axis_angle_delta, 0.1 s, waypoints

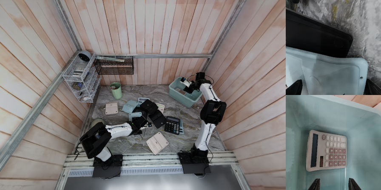R 547 -356 164, 57 21 -79, 69 -64 33, 38. L 255 98 37, 55 -6 -83, -83 -10 -55, 86. Camera -120 66 893, 63 -2 -78, -3 -100 0

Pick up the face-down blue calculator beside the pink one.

right position: -1.0 -0.2 1.1; rotation: -0.12 0.98 0.12 2.1; gripper: 3.8
left position: -0.3 0.3 -0.3; rotation: 0.41 0.91 -0.06 1.0; gripper: 8.7
